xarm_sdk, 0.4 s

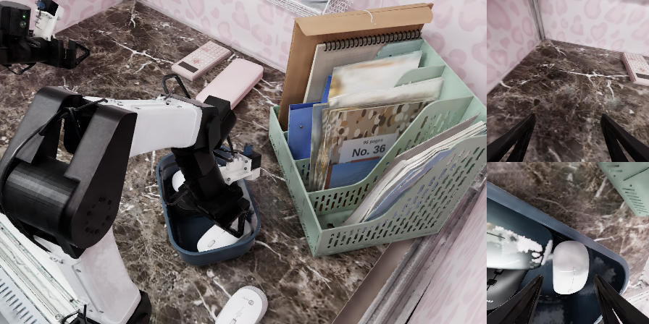R 262 -278 49, 8 -26 -96, -8 -96 26, 70. L 389 354 76, 86 17 -48, 23 -97 7, 89. Camera -39 -567 691, 51 41 -75, 64 -77 1
right.set_servo_cartesian([262.2, -277.8, 48.7, 165.1, -5.8, -3.4])
right.set_gripper_position(664)
left.set_servo_cartesian([389.1, 354.0, 75.5, 172.3, -60.8, 20.2])
left.set_gripper_position(850)

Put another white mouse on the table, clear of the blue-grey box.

right.set_servo_cartesian([260.3, -284.5, 31.1, 165.0, -5.4, -2.8])
right.set_gripper_position(657)
left.set_servo_cartesian([389.2, 354.1, 75.8, 172.3, -60.9, 20.3])
